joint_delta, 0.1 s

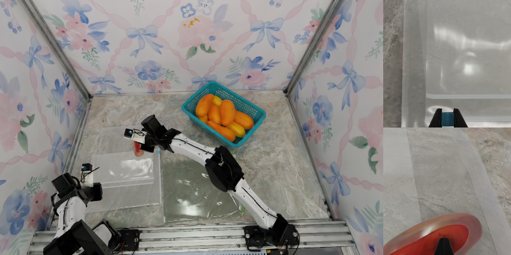R joints 50 148 127 -21 -14 -31, 402 237 68, 28 72 -64, 96 -16 24, 0. L joints 40 62 21 -23 18 32, 205 408 21, 53 3 -85, 7 -100 0, 14. Camera -85 -2 918, 55 -1 -84, -3 -100 -1

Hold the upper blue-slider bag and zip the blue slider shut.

R502517499475513503500 L527519518491514530486
